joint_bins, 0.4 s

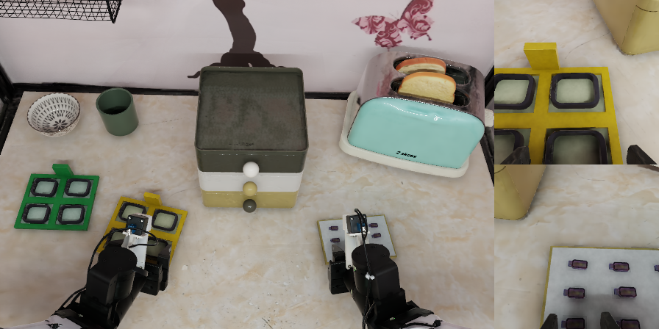R joints 23 88 22 29 11 8, 339 -197 40, 80 12 -59, 15 -99 0, 32. L joints -26 90 20 36 -10 -7, 337 173 46, 82 -20 -54, -24 -97 -1, 65. Camera 5 0 867, 54 -1 -84, 1 -100 2

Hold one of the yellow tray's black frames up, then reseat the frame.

128 128 128 128 128 128 83 128 127 128 127 128 128 173
